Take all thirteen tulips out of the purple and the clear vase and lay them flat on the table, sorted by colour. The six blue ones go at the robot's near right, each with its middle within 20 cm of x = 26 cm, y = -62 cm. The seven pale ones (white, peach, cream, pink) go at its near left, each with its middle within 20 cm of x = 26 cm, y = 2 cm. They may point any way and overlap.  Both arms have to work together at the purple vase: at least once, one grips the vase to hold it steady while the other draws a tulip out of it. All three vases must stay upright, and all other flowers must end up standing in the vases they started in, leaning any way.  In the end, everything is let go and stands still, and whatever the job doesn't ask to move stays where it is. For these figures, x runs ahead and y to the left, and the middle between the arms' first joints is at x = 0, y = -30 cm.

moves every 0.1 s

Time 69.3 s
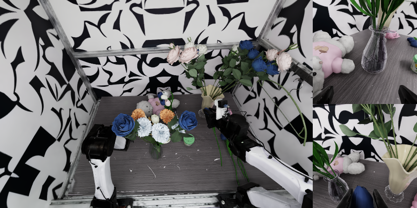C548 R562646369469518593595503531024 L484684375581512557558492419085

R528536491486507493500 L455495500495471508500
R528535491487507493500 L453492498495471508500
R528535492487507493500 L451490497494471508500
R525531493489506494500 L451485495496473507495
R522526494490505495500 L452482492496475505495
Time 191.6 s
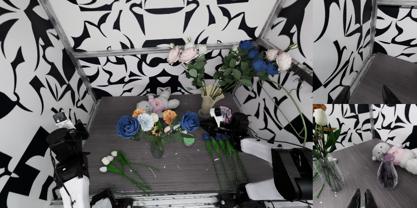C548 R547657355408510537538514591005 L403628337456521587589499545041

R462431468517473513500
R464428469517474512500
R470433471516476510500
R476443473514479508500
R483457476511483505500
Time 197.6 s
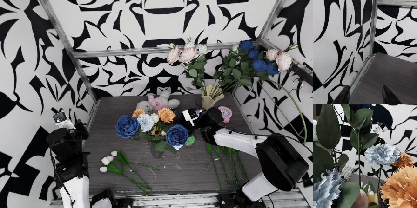C548 R505628328405488472475481595037 L403628337456521587589499545041

R493501498501500500506
R488502496501500500506
R484503496
R487502499
R490503503
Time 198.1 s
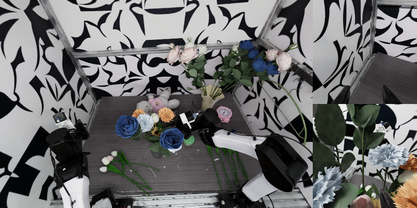C548 R502629325405489470473480594043 L403628337456521587589499545041

R492505505
R492506505
R493509505499502500495
R494512505499501500495
R495513505499501500495
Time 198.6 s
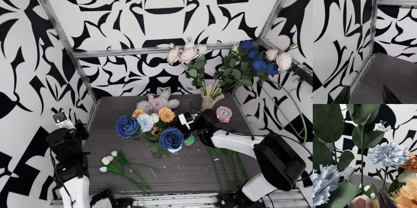C548 R501631325405489471473479594038 L403628337456521587589499545041

R496511504499501500495
R496508503499501500495
R496505503500501500495
R496504503499501500495
R496505503499501500495
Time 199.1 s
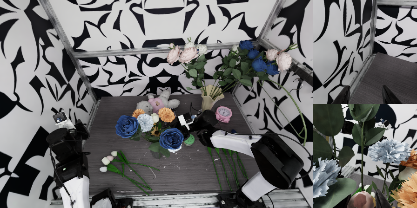C548 R500632325405489471473479594030 L403628337456521587589499545041

R496505503499501500495
R497504503499501500495
R498502503499501500495
R499500502500501500495
R500499501500501500495
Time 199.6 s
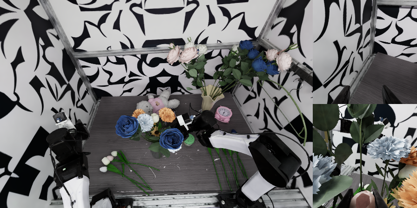C548 R500633326405489472474480595023 L403628337456521587589499545041

R500500501500500500495
R500500500500500500495
R500500500500500500508
hold
hold
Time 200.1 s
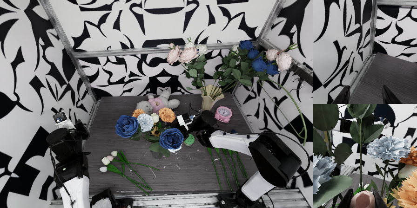C548 R500633326405489472474480595023 L403628337456521587589499545041

hold
R505491502498500503500
R511483504496499505500
R516466503497499506500
R520453500499499505500
R519443497501498503500
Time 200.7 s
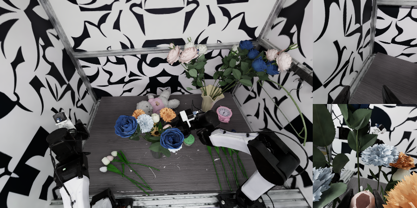C548 R502627328405484473475484596023 L403628337456521587589499545041

R519437492502498502500
R516444491503498501500
R513457493
R508476497
R505487498498499497500
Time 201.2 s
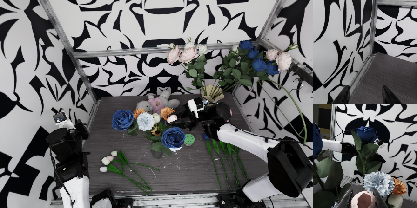C548 R506611326406482471475479595023 L403628337456521587589499545041

R505492498
R505492497
R506490496
R506489495
R505490495
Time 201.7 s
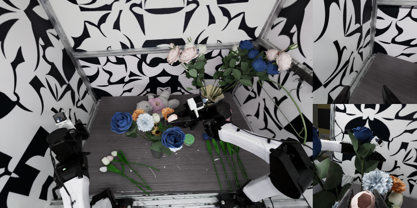C548 R506610327406483472475482595023 L403628337456521587589499545041

R504494496
R501499499
hold
R500502501
hold
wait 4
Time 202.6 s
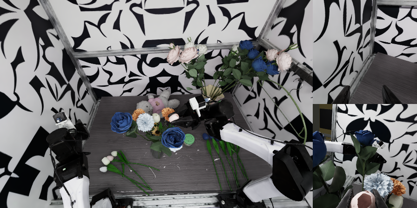C548 R507608326406484471474480595023 L403628337456521587589499545041

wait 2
R502487500499504500500
R504473500498508500500
R506455499497513500500
R508442498498517500500
R507440500497520499500
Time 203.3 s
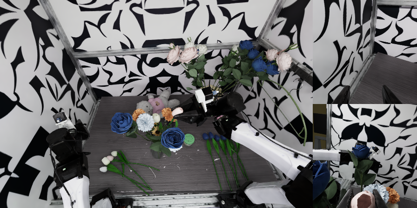C548 R510593323404483480483481597023 L403628337456521587589499545041

R505446505495521498500
R506455510493522493500
R508462513491521489500
R513477513492517487500
R515494512493513487500
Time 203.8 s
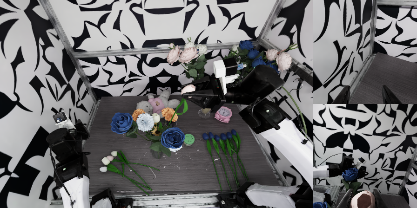C548 R515568323401487500502483599023 L403628337456521587589499545041

R512512515493509487500
R510516516493507489500
R506512512496505492500
R506508508498503494500
R506503505501502495500
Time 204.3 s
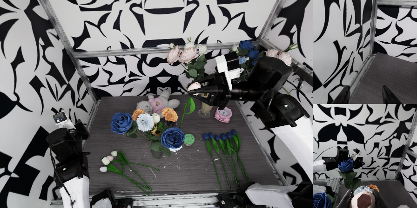C548 R520571327400498509509491599023 L403628337456521587589499545041

R507501504502502495500
R507500503502501495500
R506501503502501496500
R503503503502500497500
R500504502502500498500
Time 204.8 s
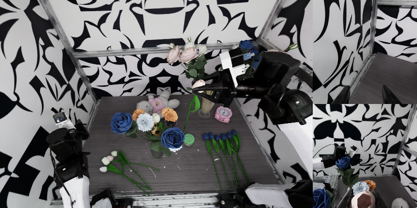C548 R523570328401502512512491599023 L403628337456521587589499545041

R499503502503499498500
R499501501503499499500
R499500502504499500500
R499499501504499500500
R499499501504499500500
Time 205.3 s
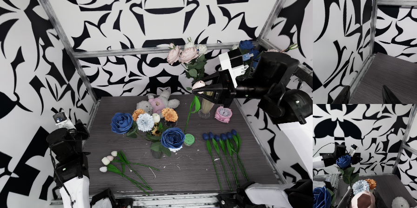C548 R523571328401504512511491599023 L403628337456521587589499545041

R499499502
R499499501
R500498500
R500497499
hold
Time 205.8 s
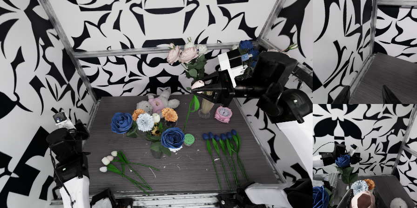C548 R522571329401503511510489599023 L403628337456521587589499545041

hold
hold
hold
R498502485493500496500
R497505471487499493500
R495509460483500489500
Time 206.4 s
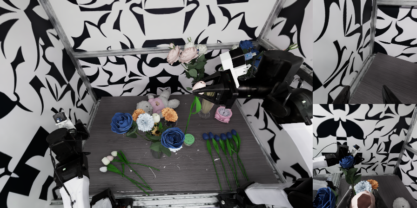C548 R522569323401506509509492599023 L403628337456521587589499545041

R493517456479501486500
R492524458479503484500
R492529461479506482500
R491532465479508481500
R488532468483511481500
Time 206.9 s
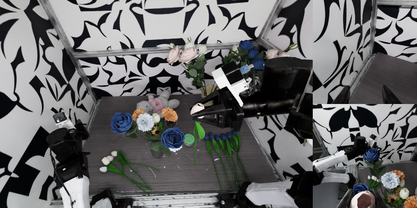C548 R518571305402520503505506600023 L403628337456521587589499545041

R485532473487513481500
R483534478490514481500
R478534487496516481500
R475534492502517482500
R473531495506517484500
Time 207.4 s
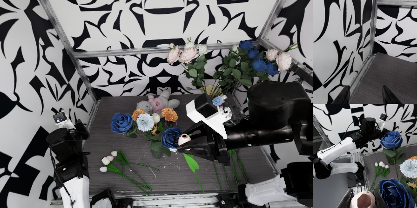C548 R507581287409541506511510599023 L403628337456521587589499545041

R471530501511517485500
R470527506516516487500
R467524511520514488500
R466523513523511489500
R465520515526509489500
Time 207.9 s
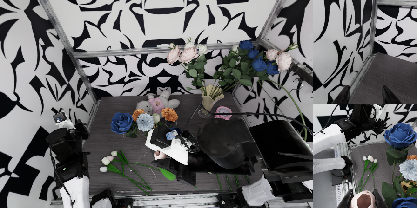C548 R494592285418552522520491597023 L403628337456521587589499545041

R464518516528507489500
R463516515527505490500
R463516515526504490500
R465518514524504491500
R466519513522504492500
